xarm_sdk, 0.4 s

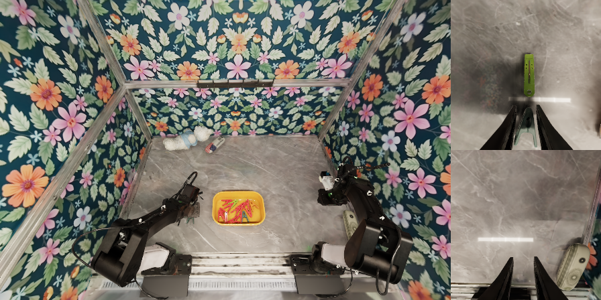R 238 -385 106, 20 1 -98, 0 -100 -1, 31. L 227 233 23, 32 1 -95, 3 -100 0, 29. Camera -109 54 904, 63 1 -77, 0 -100 -1
right.set_servo_cartesian([237.5, -384.7, 106.1, -179.5, -11.4, 0.1])
right.set_gripper_position(289)
left.set_servo_cartesian([227.4, 233.5, 22.7, 179.8, -18.9, 1.5])
left.set_gripper_position(265)

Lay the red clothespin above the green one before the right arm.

right.set_servo_cartesian([237.5, -384.6, 106.1, -179.5, -11.4, 0.2])
right.set_gripper_position(277)
left.set_servo_cartesian([227.4, 234.8, 33.2, 178.5, -21.9, 2.3])
left.set_gripper_position(264)
